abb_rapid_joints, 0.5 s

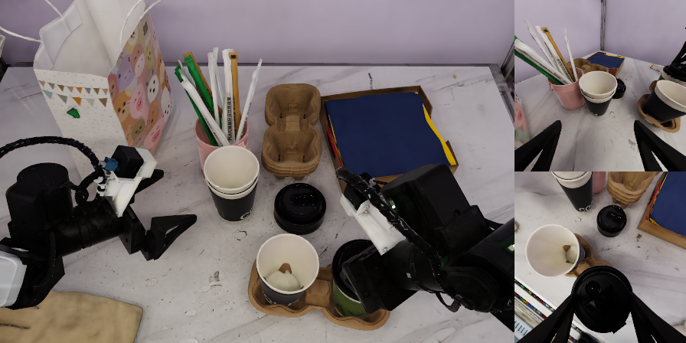R joints 34 51 41 -48 -1 0, 189 -169 142, 43 31 -85, 57 -82 0, 70. L joints -16 81 19 41 36 12, 299 108 132, 56 -78 -27, -81 -58 2, 93. Camera -104 -30 722, 61 2 -79, 2 -100 -1
T_ROB_R: MoveAbsJ [33.8,51.1,41.1,-48.4,-0.7,0.0], vmax, fine, tool0;
T_ROB_R: g_MoveTo 70.2;
T_ROB_L: MoveAbsJ [-16.2,80.6,19.2,40.8,36.1,11.8], vmax, fine, tool0;
T_ROB_L: g_MoveTo 92.5;

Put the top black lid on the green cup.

T_ROB_R: MoveAbsJ [33.8,52.3,39.0,-47.8,-0.6,-0.1], vmax, fine, tool0;
T_ROB_R: g_MoveTo 63.4;
T_ROB_L: g_MoveTo 93.2;
